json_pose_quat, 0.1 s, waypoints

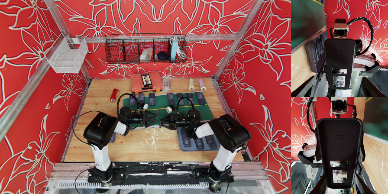R 261 -21 144, -1 100 -1, -2 -1 -100, 46. L 283 22 143, -1 -100 -1, 2 -1 100, 76. Camera -99 63 864, 61 2 -79, 0 -100 -2
{"right": {"position": [0.261, -0.021, 0.144], "rotation": [0.704, -0.710, 0.005, 0.009], "gripper": 0.046}, "left": {"position": [0.283, 0.022, 0.143], "rotation": [0.705, 0.709, 0.005, -0.010], "gripper": 0.076}}

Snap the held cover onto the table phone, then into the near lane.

{"right": {"position": [0.261, -0.021, 0.143], "rotation": [0.704, -0.710, 0.009, 0.013], "gripper": 0.001}, "left": {"position": [0.285, 0.013, 0.146], "rotation": [0.706, 0.708, 0.006, -0.003], "gripper": 0.077}}
